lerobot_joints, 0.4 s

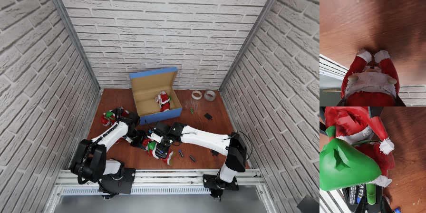R joints 67 104 85 -56 -2 -1, 152 61 121, 6 24 -97, 92 -38 -3, 20. L joints -15 74 43 -58 35 -91, 163 161 91, -13 -56 -82, 97 -24 1, 47. Camera -135 83 886, 61 1 -79, 7 -100 4
{"right_j1.pos": 66.8, "right_j2.pos": 103.9, "right_j3.pos": 84.7, "right_j4.pos": -56.1, "right_j5.pos": -2.1, "right_j6.pos": -0.6, "right_grip.pos": 22, "left_j1.pos": -14.7, "left_j2.pos": 74.4, "left_j3.pos": 43.4, "left_j4.pos": -57.7, "left_j5.pos": 34.5, "left_j6.pos": -91.3, "left_grip.pos": 51}

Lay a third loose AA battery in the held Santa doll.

{"right_j1.pos": 66.7, "right_j2.pos": 104.5, "right_j3.pos": 85.3, "right_j4.pos": -56.2, "right_j5.pos": -2.8, "right_j6.pos": -1.2, "right_grip.pos": 23, "left_j1.pos": -14.7, "left_j2.pos": 74.4, "left_j3.pos": 43.4, "left_j4.pos": -57.7, "left_j5.pos": 34.5, "left_j6.pos": -91.3, "left_grip.pos": 46}
